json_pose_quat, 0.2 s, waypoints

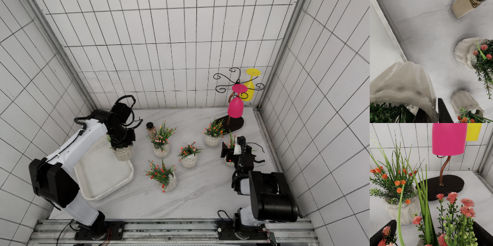R 360 -312 116, 98 5 -19, 4 -100 -5, 93. L 327 194 179, 19 -6 -98, 24 -96 10, 11. Camera -133 -94 862, 65 3 -76, 0 -100 -4
{"right": {"position": [0.360, -0.312, 0.116], "rotation": [0.032, -0.770, 0.000, -0.638], "gripper": 0.093}, "left": {"position": [0.327, 0.194, 0.179], "rotation": [0.040, 0.987, 0.127, 0.089], "gripper": 0.011}}

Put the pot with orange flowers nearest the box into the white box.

{"left": {"position": [0.334, 0.267, 0.189], "rotation": [0.048, 0.991, 0.094, 0.085], "gripper": 0.000}}
